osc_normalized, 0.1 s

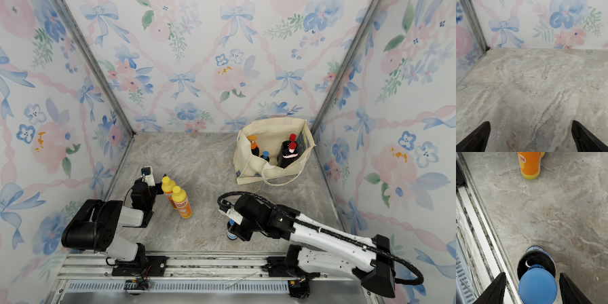R 120 -70 157, 24 50 -83, 90 -44 -1, 54. L 362 311 93, 95 10 -29, 10 -99 -2, 92. Camera -126 -41 889, 63 0 -78, 0 -100 1

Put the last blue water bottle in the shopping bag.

[0.000, 0.000, 0.000, 0.000, 0.000, 0.000, -0.16, 0.000, 0.000, 0.000, 0.000, 0.000, 0.000, -1.00]
